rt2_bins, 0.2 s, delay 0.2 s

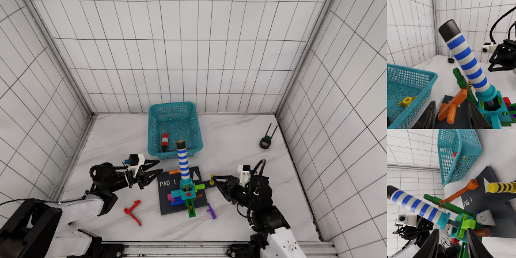R 219 -152 171, 62 71 -32, -12 -32 -94, 35. L 267 76 199, 42 -91 -1, -91 -42 2, 38. Camera -123 -60 886, 65 0 -76, 0 -100 0

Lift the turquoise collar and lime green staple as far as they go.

0 126 130 123 136 143 128 161 128 128 128 128 128 128 153
